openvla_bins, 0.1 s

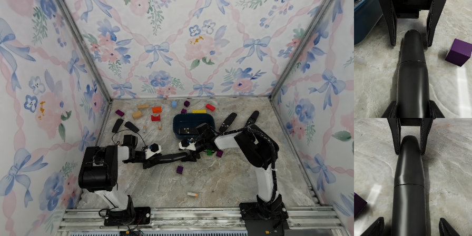R 29 200 931, -84 44 31, -19 -78 60, 58. L -91 217 905, 86 16 48, 19 78 -60, 38. Camera 882, -2 -61 -80

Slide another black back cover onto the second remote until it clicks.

129 126 125 128 128 128 156 128 128 128 128 128 128 0
